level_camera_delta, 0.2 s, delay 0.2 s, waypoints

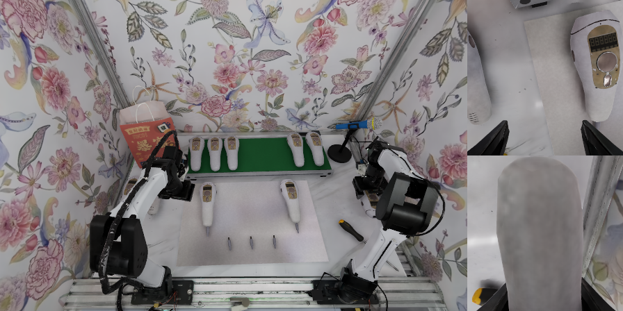R 529 799 461, 18 98 -11, 98 -18 0, 62. L -208 755 438, 3 98 19, 99 0 -16, 74. Camera 875, -1 76 64, 100 1 0

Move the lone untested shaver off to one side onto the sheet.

R502478504505497497472 L500500500501499500501
